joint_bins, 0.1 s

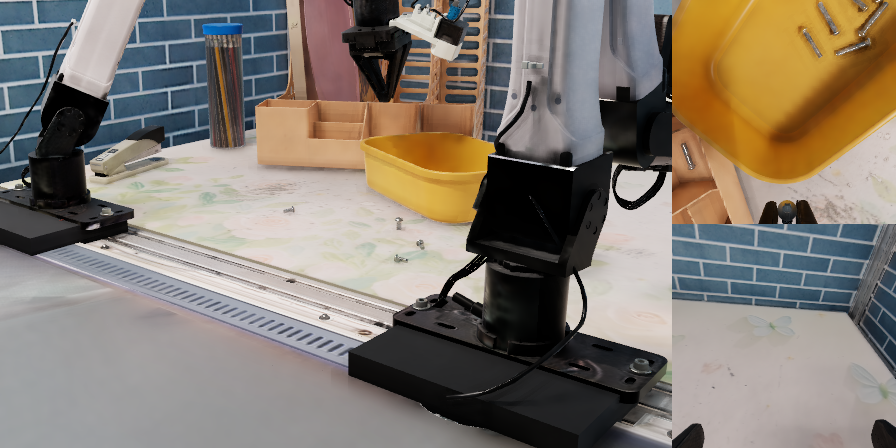R joints -2 88 13 65 4 -8, 367 -331 123, 98 -11 -19, -8 -99 15, 94. L joints -32 116 105 -71 -2 42, 360 85 138, 13 -5 -99, -96 -27 -12, 8. Camera -539 -562 296, 74 60 -30, 63 -78 0

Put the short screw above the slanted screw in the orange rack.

128 128 128 128 128 128 255 131 136 141 126 128 128 0
